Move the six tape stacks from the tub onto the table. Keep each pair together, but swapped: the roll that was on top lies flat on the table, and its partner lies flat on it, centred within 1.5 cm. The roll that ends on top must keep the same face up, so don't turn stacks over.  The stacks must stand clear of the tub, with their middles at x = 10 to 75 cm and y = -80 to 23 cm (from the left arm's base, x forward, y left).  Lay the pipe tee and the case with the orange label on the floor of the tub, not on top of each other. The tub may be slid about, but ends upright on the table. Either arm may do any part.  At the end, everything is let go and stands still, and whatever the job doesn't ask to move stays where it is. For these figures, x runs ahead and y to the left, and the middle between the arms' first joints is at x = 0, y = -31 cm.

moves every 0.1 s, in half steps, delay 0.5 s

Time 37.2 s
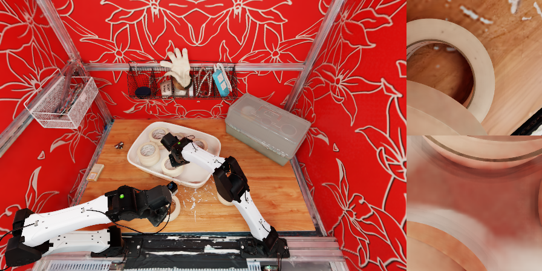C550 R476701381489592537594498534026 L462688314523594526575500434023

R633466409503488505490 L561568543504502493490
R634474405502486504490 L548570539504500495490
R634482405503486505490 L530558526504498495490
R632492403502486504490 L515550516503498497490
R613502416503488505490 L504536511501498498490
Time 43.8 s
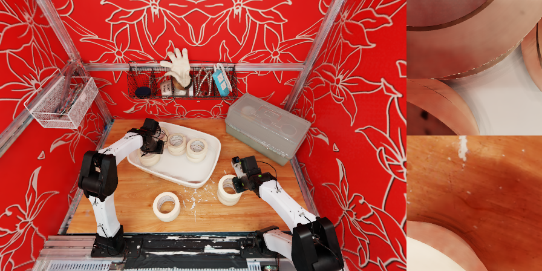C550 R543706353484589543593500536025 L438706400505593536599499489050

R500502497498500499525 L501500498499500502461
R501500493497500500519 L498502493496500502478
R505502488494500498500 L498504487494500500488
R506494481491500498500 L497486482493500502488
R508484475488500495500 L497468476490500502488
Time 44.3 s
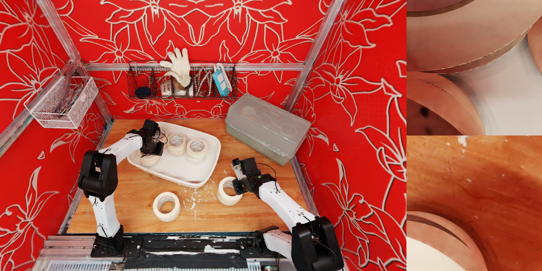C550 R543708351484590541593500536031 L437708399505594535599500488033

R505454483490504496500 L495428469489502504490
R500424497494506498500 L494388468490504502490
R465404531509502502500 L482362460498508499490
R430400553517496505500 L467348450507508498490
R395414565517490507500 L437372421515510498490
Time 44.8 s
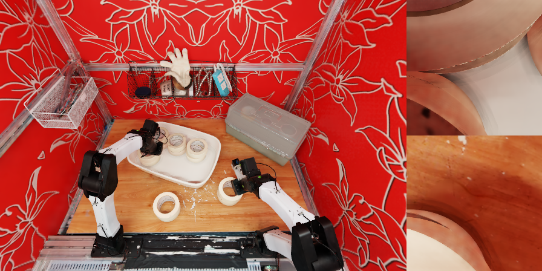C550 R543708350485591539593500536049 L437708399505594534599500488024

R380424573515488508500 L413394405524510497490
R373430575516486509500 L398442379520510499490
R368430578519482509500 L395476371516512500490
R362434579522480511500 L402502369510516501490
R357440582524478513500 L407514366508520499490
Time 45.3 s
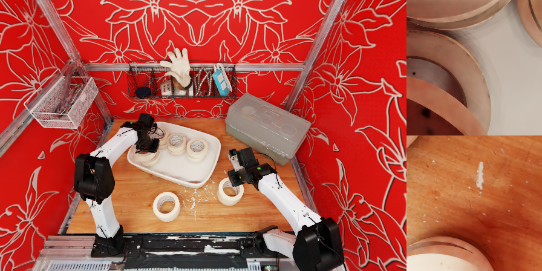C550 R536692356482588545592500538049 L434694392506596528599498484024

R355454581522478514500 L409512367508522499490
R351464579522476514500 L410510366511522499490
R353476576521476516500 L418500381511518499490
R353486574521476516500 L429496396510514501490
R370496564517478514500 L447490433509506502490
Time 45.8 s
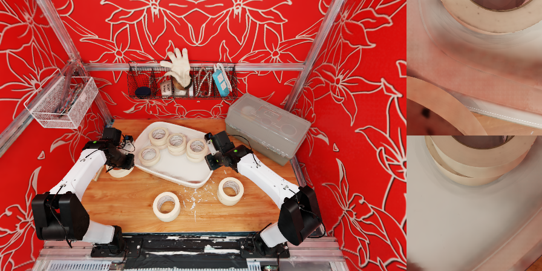C550 R508680372470581550586500551049 L412691365507595530599497484024

R385504556515482513500 L457488457507498504490
R420510537509488508500 L482486481507500504490
R448512521505492504500 L498484496509504502490
R469502508503494503500 L509484502507504501490
R478494504503496503500 L510484504508504499490
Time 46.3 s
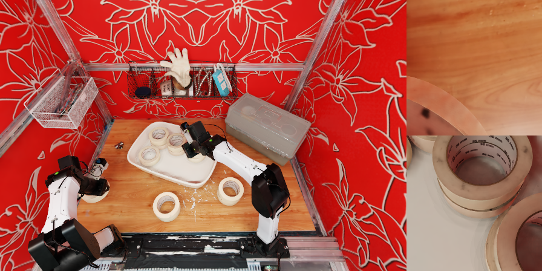C550 R478679389457572554578500563049 L388695337507595532599496488024

R480490501503496503500 L509484502508502499490
R480490501 L509484502508502499490
R483494501 L507486501506502500490
R484498500 L506492500
R487500499 L503496500
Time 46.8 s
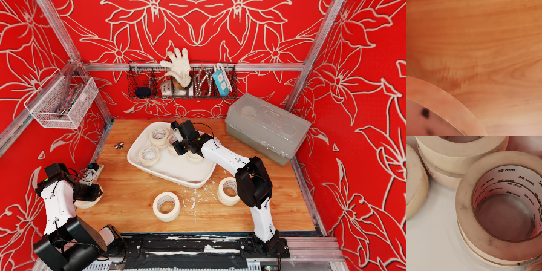C550 R470682394454570554576500565049 L385695335506595532599497488024

R491500498
R494498500 L499496502
R497496500 L497496503
L497496503
L497496503
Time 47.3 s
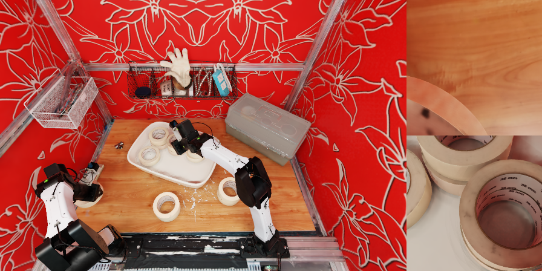C550 R469681394453569554575500566049 L386694335507594534599497487024

L497496503
L497496503
L497496503
L497496503
L497498503
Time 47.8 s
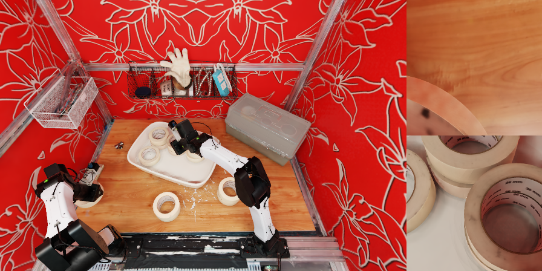C550 R468681394452569554575500567049 L387694335508594534599497487024

L497498503
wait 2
R491508511 L485508514508496507490
R482516521 L475516529512494511490
R458536545 L473548534514494512490
R440552562 L479582533511494509490
R431568573 L493600520503496505490
R431578570 L497600516500500503490
R457586543495500496500 L496582507500500503490
R481590518495500496500 L496572502499500502490
R501572498495500496500 L501554496497500500490
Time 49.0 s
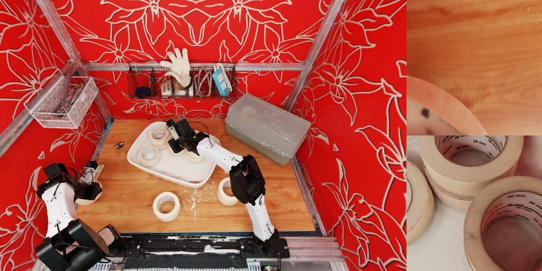C550 R463684399451568555574500567049 L384696338503592540599502488024

R501550498 L504546493496498499490
R500530500 L508534488494498498490
R500522500 L509528484493498496490
R501518498 L509524484493498496490
R503520497 L509524484493498496490
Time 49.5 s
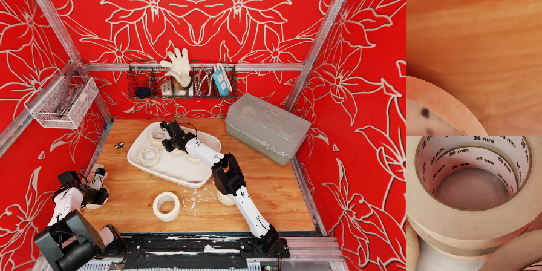C550 R453700410452569554574499567049 L385712339504592539599501487024

R504522495 L510524485493500496490
R505522494 L509522487493500496490
R504520495 L509522487493498496527
R503514497 L508520488494498498527
R501508498498500499461 L508514485494498498519
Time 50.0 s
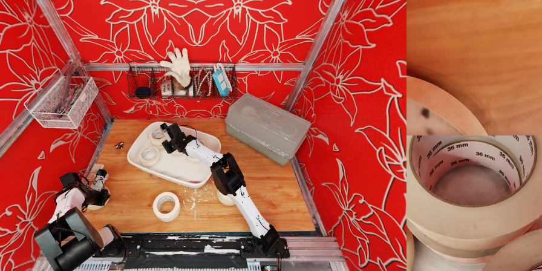C550 R452702411451568555574499567049 L385714339504592539599501487024

R501502498498500499461 L512510484491500495500
R504506495496500499479 L513494479490496494500
R511514491491502495488 L517480472487494491500
R511490491493502496488 L514448481485486492500
R509462489494502498488 L510414495488480495500
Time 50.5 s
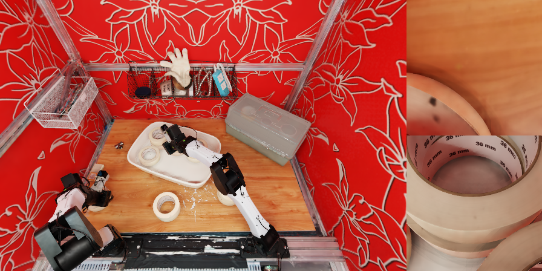C550 R452705411452569554574499567032 L386716338505593538599500487050

R505422491499500502490 L531398538492478501500
R500382494506498508490 L555402564493476502500
R496336499518494519490 L587414589494480500500
R497300497529490528490 L594422599496478502500
R534304476524488521490 L600432611499478502500
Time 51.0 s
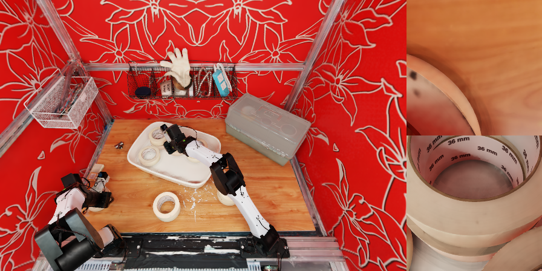C550 R452704410451569554574499568024 L387713336506594533599497490050

R571316458518486513490 L602438621502480501500
R611352449510484504490 L605458626504482501500
R641392451504484498490 L608474629504486501500
R664428455502486494490 L600496614504488501500
R667444455504484495490 L588506603504492501500
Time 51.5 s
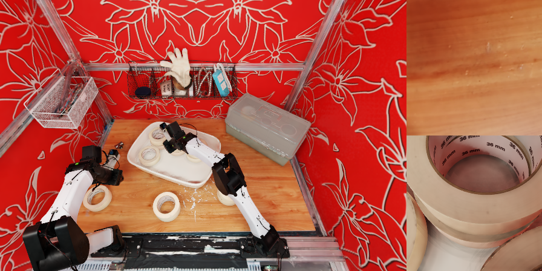C550 R453698407450571550572501570024 L403694355504594535599500490050

R664448452508482499490 L560508571503496503500
R658442450513480506490 L539506547500500503500
R656444453519478509490 L516500524
R651448454522476511490 L502494515
R646464458526476512490 L498492509
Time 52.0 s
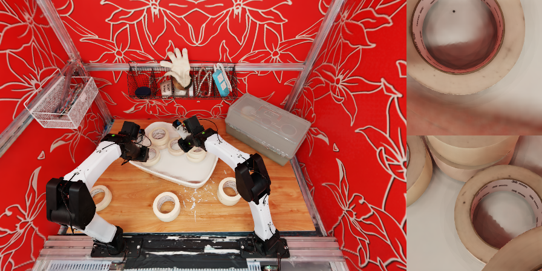C550 R476685396448574543566502575024 L428690380504594535599500489050

R643478455526476512490 L498492509
R625490458525480514490 L498492509
R608492464525484514490 L498492509
R576488476521490510490 L498494506
R553480488517496507490
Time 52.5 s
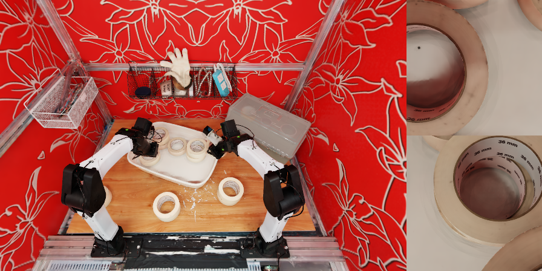C550 R512687386447576538562504578024 L435693387505594534599499488050

R523466498517496505490 L498502496
R506458500516496506490 L498502496
R496454502516494506490
R496454502516496506490
R497456503516496506490
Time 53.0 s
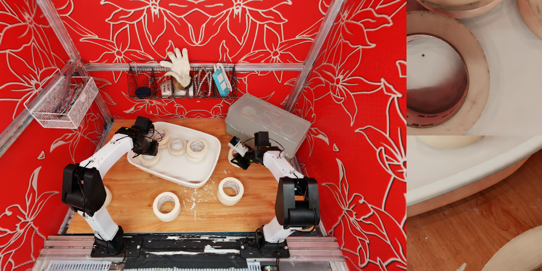C550 R539695378444573539562506579023 L435691388504593536599500489050

R497456503516496506490
R499460504514496505490
R500474503509498502490
R500488503
R502496504
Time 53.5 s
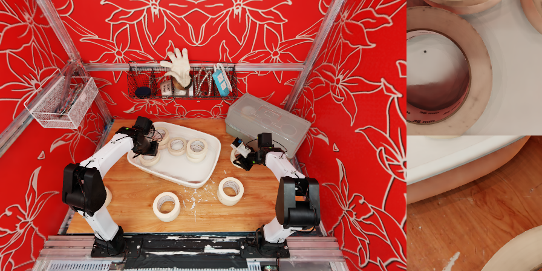C550 R541695378443573539561505579023 L435692388503594535599501489050

R502496504
R502496504
R502496504
R502496504
R500498503
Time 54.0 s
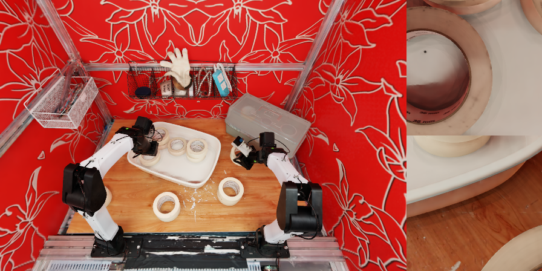C550 R540691378441569542559502580023 L435692388503594535599501489050

hold
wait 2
R501508514506502500490 L502510507
R500514527511504499490 L504520517
R496546531513506501490 L508546539
R491582529508506499490 L511564560503500497500
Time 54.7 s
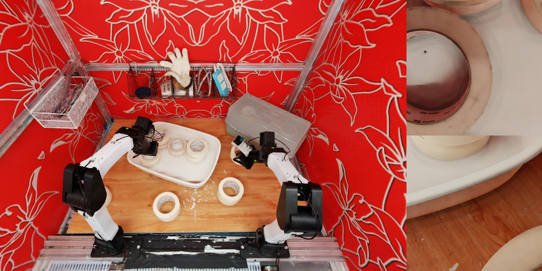C550 R541690378441569543559501580023 L435692388503594535599501489050

R490612515499504502490 L512582569504500495500
R489614506496502499490 L512588569507500495500
R490594502497500497490 L511578552510502495500
R491576498498500499490 L505568534510502495500
R494560495497500497490 L501550517508500497500
R495552488494500498490 L499542507505500497500
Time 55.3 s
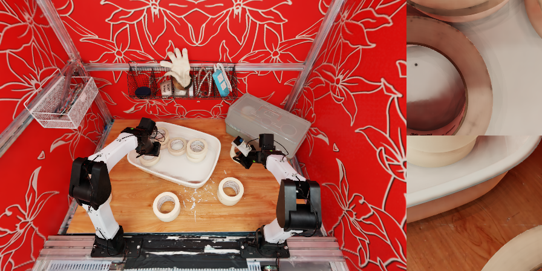C550 R541695382441565548561496579023 L436700392502595532599502489050

R495540485491500498490 L498530506
R495536482491500498490 L496522502
R496532483491500498490 L496516499
R496532483491500498490 L494516495
R496532483491500498490 L494518492
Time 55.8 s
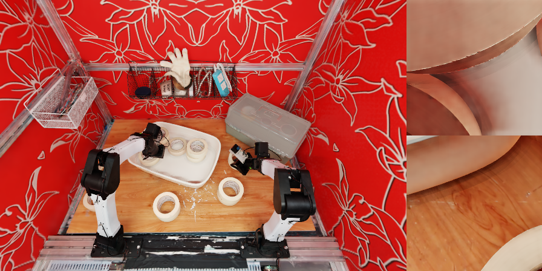C550 R540709382441566546560499580023 L438714399503594534599501489050

R496532483491500498490 L492518491
R496532483491500498527 L494516492
R496528486491500498527 L495508496
R496516489494502498519 L500502500498502499462
R501512487491502498500 L500500500498502499462
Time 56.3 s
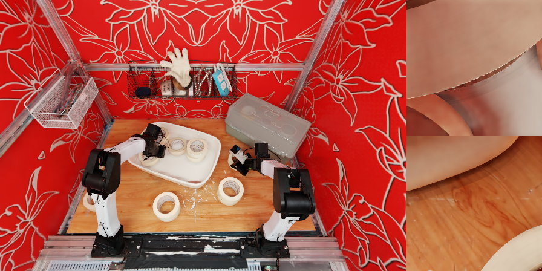C550 R540710382441567546561499580023 L438715400504593536599501489050

R503500481487504499500 L500502494497502500479
R504490480484506500500 L499504489494502500488
R506458484481512497500 L498486485493502502488
R507424492483516495500 L496468480492502503488
R474390514490524494500 L494432471487504502490
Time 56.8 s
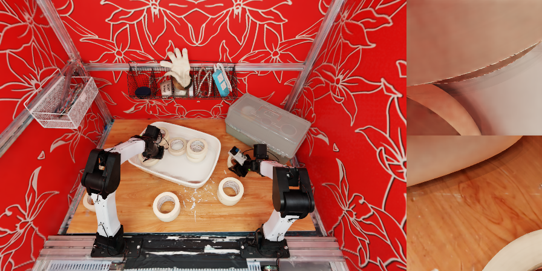C550 R539712381441567544560500580049 L437717399504593535599500489029

R444382525492530493500 L492396464486504504490
R405406526490532494500 L486346458493506502490
R391426530487536494500 L479302457503506500490
R383448533488538492500 L456298435510508498490
R378462539489538491500 L436316412513508498490
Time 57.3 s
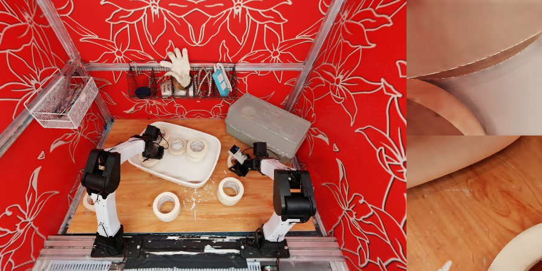C550 R538707380443571542563504578049 L437717398504594533599500488024

R375488537488538489500 L415370378508510499490
R375500534488538489500 L407416360506512500490
R377506531489536491500 L405462345502514501490
R376508532492534491500 L407482345502516501490
R390510531494528492500 L411492350506520500490
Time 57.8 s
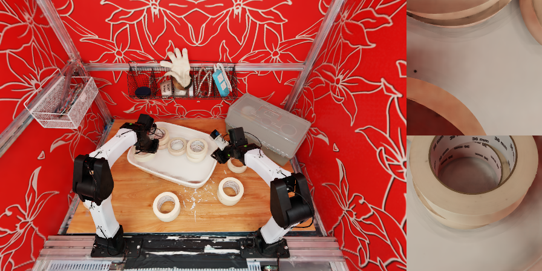C550 R512688386449572548569501573049 L434693392506595529599498486024

R403514529495524493500 L415496354508524499490
R435512523498516496500 L417506361510524501490
R454506519500508497500 L420514364511526502490
R484500512500506497500 L430516380509520502490
R498494514501508498500 L439516396509516502490
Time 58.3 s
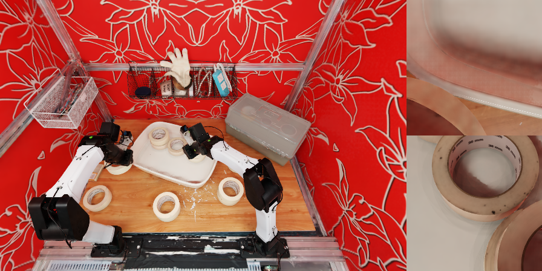C550 R476688391457576549576501565049 L410682361508595531599497485024

R508496509501508498500 L457508431507508504490
R509498508500508497500 L467504453507500504490
R509496508500506497500 L490494481507502504490
R508498507500506497500 L504488495509506502490
R508498507501506498500 L511484502509506502490
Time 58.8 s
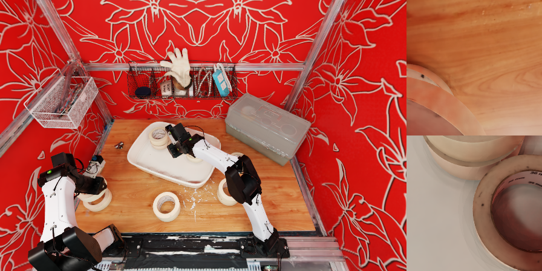C550 R464690394458576550577501563049 L391687336508594533599496487024

R506500505 L511484502507506501490
R505502504 L511484502507504501490
L511486502507504501490
L509486502506502500490
L507490501
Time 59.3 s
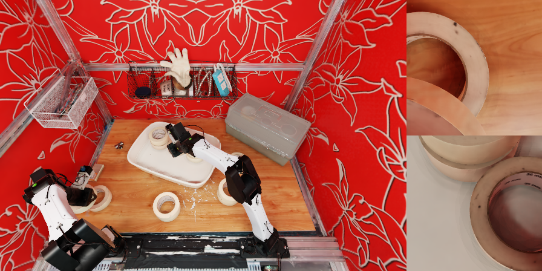C550 R465689394459576551579501562049 L384690328506594533599497489024

L504496501
L500496503
L497496503
L497496503
L497496503
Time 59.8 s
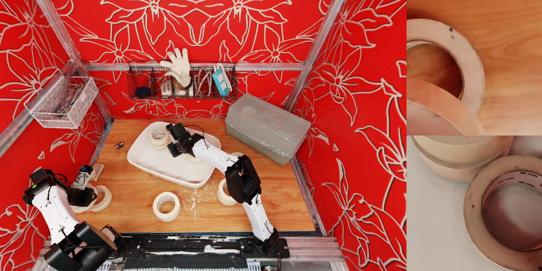C550 R465690394461576551580500560049 L385688328507593535599498487024

L496496502
L496496502
L496496502
hold
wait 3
R491508511 L486508517503494505490
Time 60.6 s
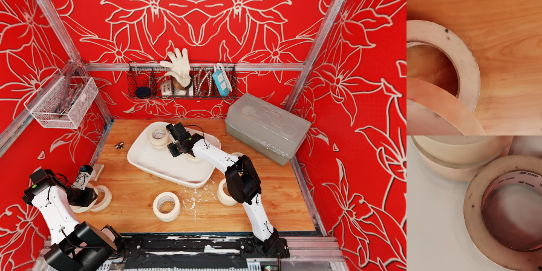C550 R465690395461576551580500560049 L385688328507593535599497487024

R482518521 L471514533506488511490
R462540546 L470538556508488512490
R449562562500498497500 L476564570506490511490
R442580572 L488584559502494504490
R446594567497496495500 L490586547500496503490
R469596542495496493500 L490572526502498504490
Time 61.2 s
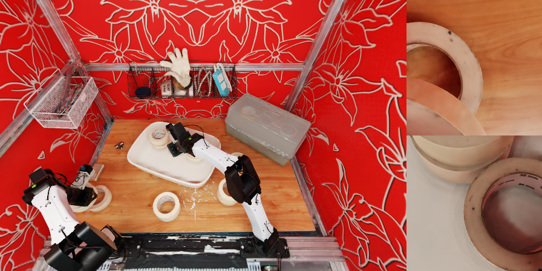C550 R464690395460576552580500560049 L385688329506593536599499488024

R491596519494498495500 L495564512500500506490
R507574501494498495500 L497550500499498504490
R506550502 L501540496496498502490
R502530507 L501530493
R503522505 L502524491494498500490
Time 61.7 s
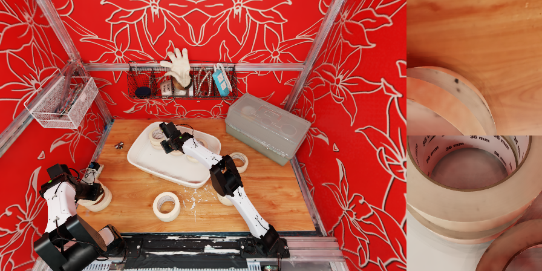C550 R452702409459574553579500561049 L384699339506593538599499487024

R505518504 L502520491
R506518502 L502518491
R507520501 L502518491
R506520500 L502516491
R506518500 L502516491
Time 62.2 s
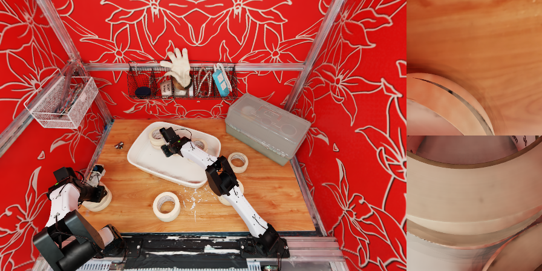C550 R451713410461576552579499561049 L385706339506593537599499487024

R503512500 L502516491
R501508498500498500462 L501516493496498502527
R500504497500498500462 L498510496496498502527
R502504494498500499479 L501504496497498500520
R505512486493500496487 L506504490495498496500
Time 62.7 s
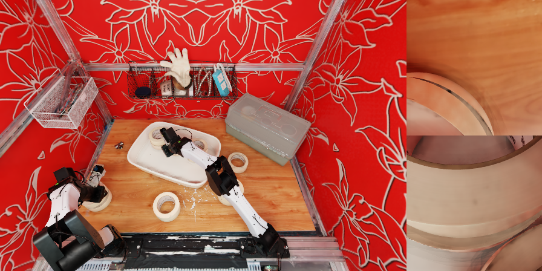C550 R451713410461576552579499561049 L385706339506593537599498487024

R503484487494500498487 L513494482492498493500
R504456490497500500487 L517482478489496491500
R497420495506502505490 L514452483488490492500
R492384503516504512490 L508422497491486495500
R487328497531504525490 L520406544503484500500
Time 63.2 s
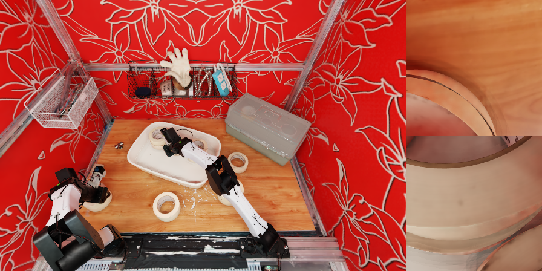C550 R452714411461575553579499561025 L385707339505593536599500487050

R484274488545504537490 L538408581509484502500
R487244475549504541490 L572424609510490501500
R482224471555504543490 L583432621510490498500
R497272458539502531490 L588442627510492498500
R519332442518498516490 L585442633511492496500
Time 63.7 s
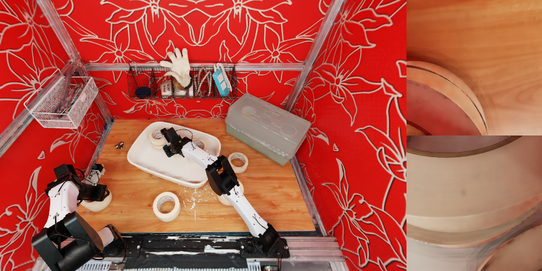C550 R453714410461577551579499562025 L386701339505594534600498491050

R543406442496498499490 L587446637513494498500
R564456442482498487490 L589452641514494499500
R588482439478498483490 L593464640514496499500
R606484436478496483490 L594474638514498499500
R628462439489498491490 L594486635513498498500
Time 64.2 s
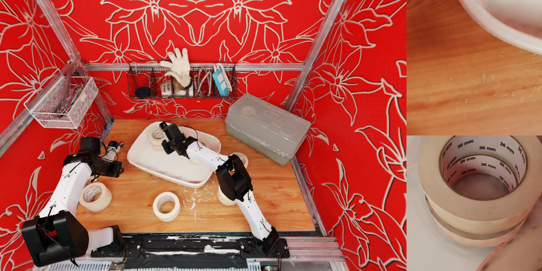C550 R454688402452564560578499563025 L403687362506592539599500485050

R632436443 L594492635513500498500
R636428430509496505490 L585500622511502499500
R632428425513492506490 L574506607511502499500
R631438420512490508490 L549510575507502501500
R632450419509488505490 L532510549504502501500
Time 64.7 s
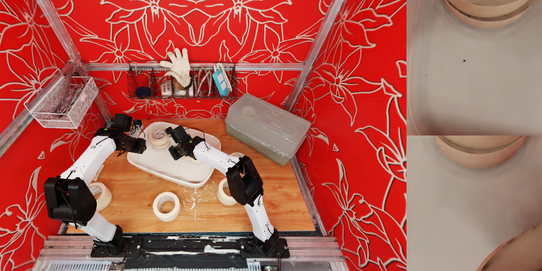C550 R468692390459578547577501564025 L426681390510589544598499480050

R631456432510484506490 L512504526
R633460439512482508490 L501496517
R638462461516482509490 L498494514
R639464478518482510490 L498492514
R625464500518486510490 L497494513
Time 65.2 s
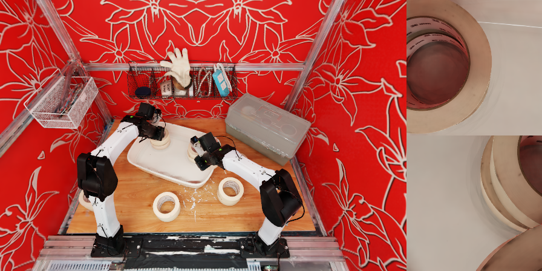C550 R503691371463583542577502564025 L443685410513587548597499475050

R609466513519490509490 L497496513
R572468515516494506490 L498500509
R551470515513500503490 L498502506
R519472509510498504490
R500472506510496504490
